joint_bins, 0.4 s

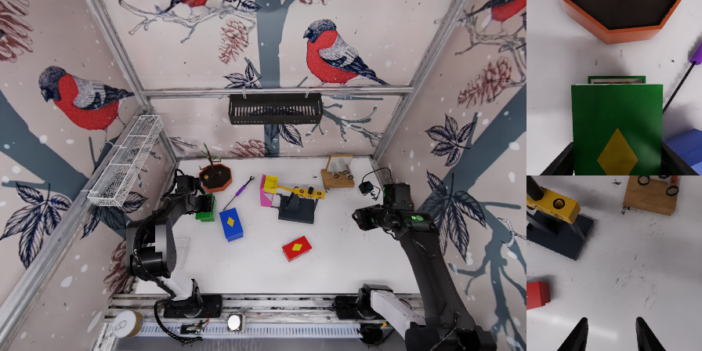R joints -4 58 60 -59 -10 -17, 256 -294 215, 55 14 -82, 26 -97 1, 40. L joints 7 95 58 -27 9 1, 382 324 75, 45 -9 -89, 4 -99 12, 67. Camera -121 34 899, 64 2 -77, 1 -100 -2

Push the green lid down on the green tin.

128 128 128 128 128 128 113 128 131 128 128 128 128 161
